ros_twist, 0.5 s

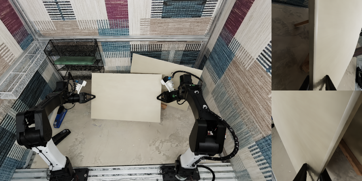R 376 -219 201, 35 68 -64, 53 -71 -46, 22. L 419 210 169, 34 -86 -38, -56 -51 65, 22. Camera -114 -63 879, 63 -1 -78, -2 -100 -1

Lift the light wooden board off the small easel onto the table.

right_twist: {linear: {x: -0.023, y: -0.011, z: -0.014}, angular: {x: 0.00, y: 0.10, z: 0.00}}
right_gripper: {position: 0.018}
left_twist: {linear: {x: -0.029, y: -0.011, z: -0.014}, angular: {x: 0.01, y: 0.08, z: 0.01}}
left_gripper: {position: 0.017}
